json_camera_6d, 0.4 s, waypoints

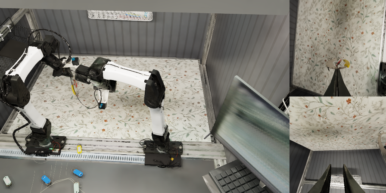R -173 -48 1134, 12 11 99, -98 -12 13, 29. L -396 -113 1218, 44 46 77, 4 84 -54, 2. Camera 1045, 0 -68 -73
{"right": {"position": [-0.173, -0.048, 1.134], "rotation": [-0.129, 0.987, -0.094, -0.984, -0.116, 0.133], "gripper": 0.029}, "left": {"position": [-0.396, -0.113, 1.218], "rotation": [0.895, -0.269, -0.356, 0.041, 0.844, -0.535], "gripper": 0.002}}

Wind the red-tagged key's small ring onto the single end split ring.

{"right": {"position": [-0.173, -0.048, 1.134], "rotation": [-0.129, 0.987, -0.094, -0.984, -0.116, 0.133], "gripper": 0.030}, "left": {"position": [-0.472, -0.112, 1.236], "rotation": [0.994, -0.094, -0.047, 0.057, 0.860, -0.507], "gripper": 0.000}}
